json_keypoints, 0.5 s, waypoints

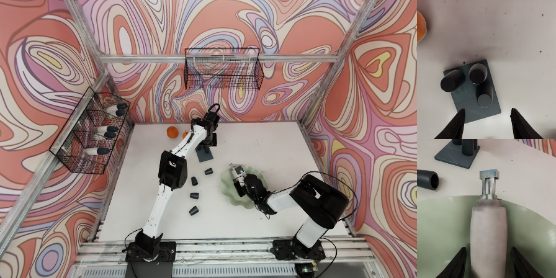R 317 -90 35, 78 32 -54, 47 -87 17, 50. L 505 68 82, 32 -3 -95, 4 -100 4, 54. Camera -119 65 896, 63 0 -78, -1 -100 -1
{"right": {"points": [223.3, -128.0, 99.8, 299.9, -59.1, 28.9, 333.1, -120.1, 40.6]}, "left": {"points": [467.0, 70.8, 195.7, 506.6, 30.7, 83.5, 503.9, 104.5, 80.6]}}

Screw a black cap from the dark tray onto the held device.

{"right": {"points": [223.4, -128.2, 99.9, 311.9, -81.1, 33.2, 321.4, -98.4, 36.5]}, "left": {"points": [476.0, 67.2, 155.5, 509.2, 30.6, 40.2, 507.8, 104.2, 39.9]}}
